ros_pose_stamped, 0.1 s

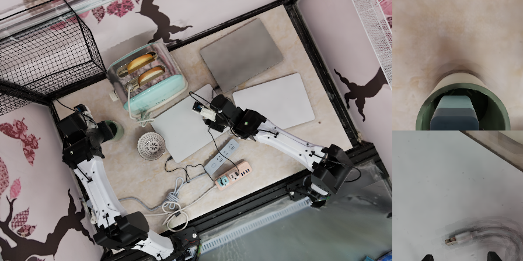R 423 -19 81, 38 39 -84, 73 -69 1, 42. L 526 371 113, 36 2 -93, 6 -100 0, 26. Camera 327 70 959, 7 -3 -100, -39 -92 0
right_pose: {position: {x: 0.4233, y: -0.0188, z: 0.0809}, orientation: {x: -0.880, y: -0.379, z: -0.264, w: 0.110}}
right_gripper: {position: 0.0419}
left_pose: {position: {x: 0.5258, y: 0.3711, z: 0.1131}, orientation: {x: -0.982, y: -0.028, z: -0.184, w: 0.004}}
left_gripper: {position: 0.0262}

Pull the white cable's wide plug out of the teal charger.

right_pose: {position: {x: 0.4183, y: -0.0552, z: 0.1059}, orientation: {x: -0.873, y: -0.416, z: -0.231, w: 0.102}}
right_gripper: {position: 0.0608}
left_pose: {position: {x: 0.5240, y: 0.3684, z: 0.0847}, orientation: {x: -0.984, y: -0.028, z: -0.174, w: 0.004}}
left_gripper: {position: 0.0000}
